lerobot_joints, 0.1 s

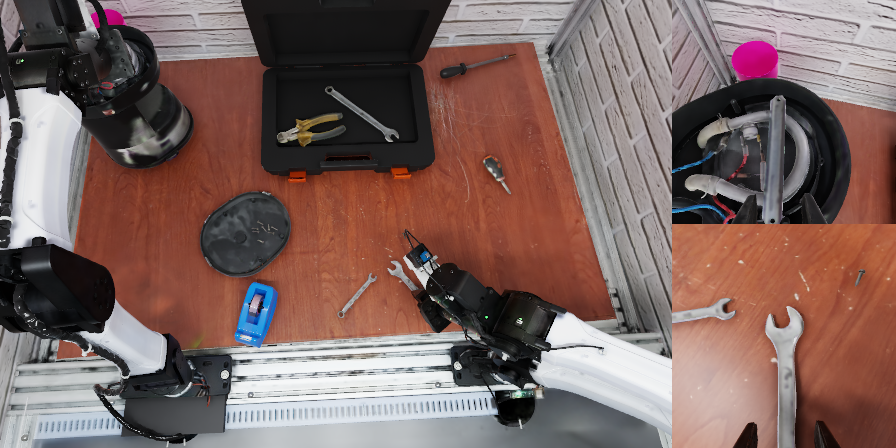R joints 55 42 17 -33 10 15, 139 -162 56, 43 32 -84, 60 -80 0, 31. L joints 6 102 104 -42 -7 -6, 500 375 301, 74 20 -64, 26 -97 0, 25. Camera -21 19 856, 35 -2 -94, -4 -100 1
{"right_j1.pos": 55.3, "right_j2.pos": 42.3, "right_j3.pos": 17.3, "right_j4.pos": -33.3, "right_j5.pos": 10.4, "right_j6.pos": 15.0, "right_grip.pos": 33, "left_j1.pos": 5.9, "left_j2.pos": 102.0, "left_j3.pos": 104.2, "left_j4.pos": -42.5, "left_j5.pos": -7.4, "left_j6.pos": -6.1, "left_grip.pos": 26}

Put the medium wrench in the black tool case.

{"right_j1.pos": 54.4, "right_j2.pos": 45.6, "right_j3.pos": 14.9, "right_j4.pos": -26.4, "right_j5.pos": 10.1, "right_j6.pos": 14.9, "right_grip.pos": 34, "left_j1.pos": 5.9, "left_j2.pos": 102.0, "left_j3.pos": 104.3, "left_j4.pos": -42.5, "left_j5.pos": -7.4, "left_j6.pos": -6.1, "left_grip.pos": 25}
